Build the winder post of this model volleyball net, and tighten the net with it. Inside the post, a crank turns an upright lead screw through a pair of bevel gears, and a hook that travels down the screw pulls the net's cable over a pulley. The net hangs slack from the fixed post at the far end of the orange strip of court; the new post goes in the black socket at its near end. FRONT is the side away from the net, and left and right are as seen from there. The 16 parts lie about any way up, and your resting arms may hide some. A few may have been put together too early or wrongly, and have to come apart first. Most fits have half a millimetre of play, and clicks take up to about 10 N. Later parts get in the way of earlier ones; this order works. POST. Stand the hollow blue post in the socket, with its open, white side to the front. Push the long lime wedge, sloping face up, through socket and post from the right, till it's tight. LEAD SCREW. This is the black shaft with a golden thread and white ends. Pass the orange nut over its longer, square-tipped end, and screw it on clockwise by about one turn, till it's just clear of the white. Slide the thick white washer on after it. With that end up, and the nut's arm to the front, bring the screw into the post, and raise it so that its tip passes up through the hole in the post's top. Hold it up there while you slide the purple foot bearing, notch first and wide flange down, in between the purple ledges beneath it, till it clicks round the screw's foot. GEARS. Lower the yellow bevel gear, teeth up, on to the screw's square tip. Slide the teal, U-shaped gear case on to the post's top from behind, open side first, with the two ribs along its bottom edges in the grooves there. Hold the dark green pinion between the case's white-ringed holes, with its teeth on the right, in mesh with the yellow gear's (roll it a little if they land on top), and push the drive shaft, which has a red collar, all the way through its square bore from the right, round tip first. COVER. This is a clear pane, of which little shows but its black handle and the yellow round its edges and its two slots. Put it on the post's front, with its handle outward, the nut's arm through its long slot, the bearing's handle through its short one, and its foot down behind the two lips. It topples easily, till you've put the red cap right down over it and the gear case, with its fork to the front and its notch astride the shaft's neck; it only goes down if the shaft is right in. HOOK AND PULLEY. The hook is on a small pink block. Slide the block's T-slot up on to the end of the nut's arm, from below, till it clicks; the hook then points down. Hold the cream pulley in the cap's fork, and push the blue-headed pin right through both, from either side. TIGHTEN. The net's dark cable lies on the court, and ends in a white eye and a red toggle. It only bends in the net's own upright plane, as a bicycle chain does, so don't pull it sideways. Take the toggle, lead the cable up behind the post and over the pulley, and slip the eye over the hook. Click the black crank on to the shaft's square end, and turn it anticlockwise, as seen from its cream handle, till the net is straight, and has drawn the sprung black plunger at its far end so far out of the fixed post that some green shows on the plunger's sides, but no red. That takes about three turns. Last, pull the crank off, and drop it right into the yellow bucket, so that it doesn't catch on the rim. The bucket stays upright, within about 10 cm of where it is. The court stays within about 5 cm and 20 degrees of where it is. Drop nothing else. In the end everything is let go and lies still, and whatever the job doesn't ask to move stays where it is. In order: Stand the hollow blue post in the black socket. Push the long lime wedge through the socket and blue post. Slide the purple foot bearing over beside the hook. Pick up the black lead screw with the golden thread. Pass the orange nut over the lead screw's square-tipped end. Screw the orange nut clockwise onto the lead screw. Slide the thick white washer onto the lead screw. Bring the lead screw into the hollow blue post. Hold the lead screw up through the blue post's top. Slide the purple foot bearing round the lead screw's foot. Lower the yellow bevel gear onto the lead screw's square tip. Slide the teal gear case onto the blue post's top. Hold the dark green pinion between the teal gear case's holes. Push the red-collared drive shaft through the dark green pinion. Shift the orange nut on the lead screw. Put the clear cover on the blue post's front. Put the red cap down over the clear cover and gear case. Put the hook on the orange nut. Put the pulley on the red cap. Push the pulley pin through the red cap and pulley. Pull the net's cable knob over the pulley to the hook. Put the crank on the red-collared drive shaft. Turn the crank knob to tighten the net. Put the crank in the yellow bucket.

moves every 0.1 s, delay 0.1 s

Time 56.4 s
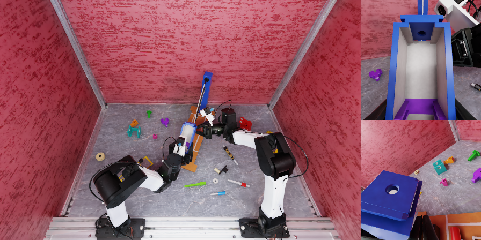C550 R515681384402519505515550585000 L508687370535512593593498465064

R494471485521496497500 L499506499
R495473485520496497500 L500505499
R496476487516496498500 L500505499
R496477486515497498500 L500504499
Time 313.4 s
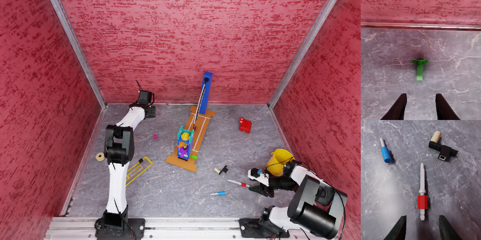C550 R586713327439576523531497595041 L452704433495579561600502506038

L496509509
L497507509
L498508510
L498509509
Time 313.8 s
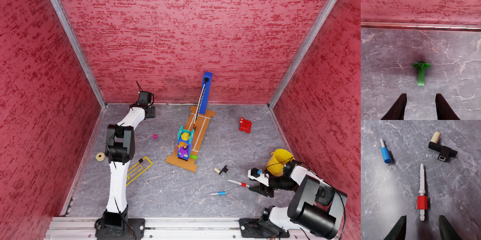C550 R586713327438575523531496595041 L451706435495578562600502506038

L498511508
L497510507
L497507505
L497505504
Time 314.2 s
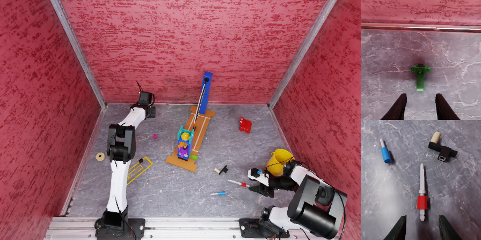C550 R586713327438575523531496595041 L451708437494578562600502506038

L498503503
L498503503
L498503502
L498505502
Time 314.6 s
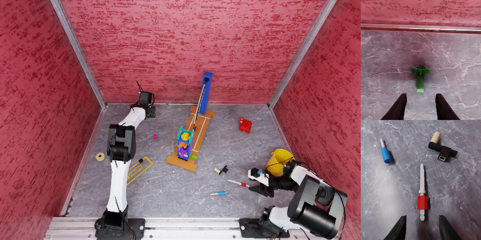C550 R586713327438575523531496595041 L451708438494578562600502507038

L498505501
L499503501
hold
hold
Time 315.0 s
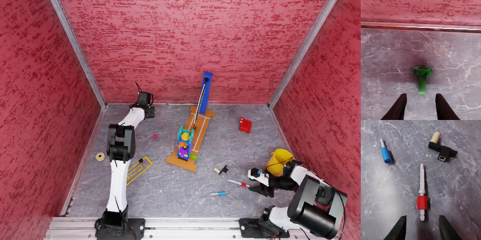C550 R586713327438575523531496595041 L450710438496579562600500506038

hold
hold
hold
L500506505500501499500
L499510508
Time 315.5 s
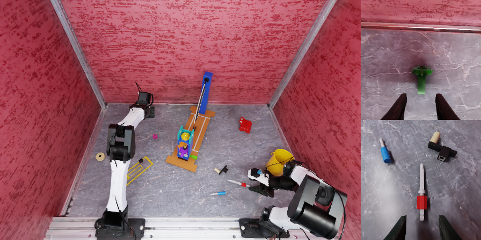C550 R586713327439575523531496595041 L450709438496578562600500506038

L499514510499502498500
L498517507
L498514506
L499511504
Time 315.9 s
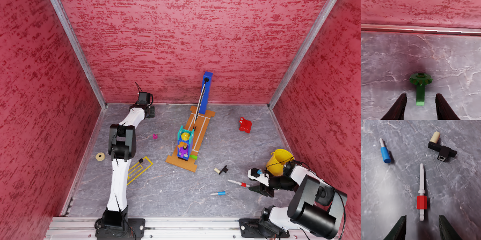C550 R586713327439575523531496595041 L450713442498578562600498505038

L500509504
L499508502
L499510501
L499511501
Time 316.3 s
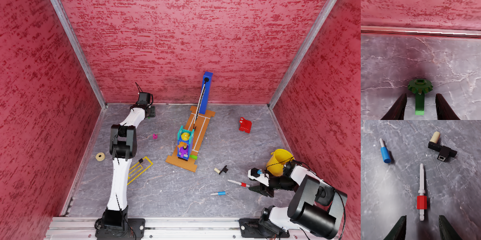C550 R586713327439575523531496595041 L450715444499578563600497504038

L499510500
L498508497
L498507495
L498505495
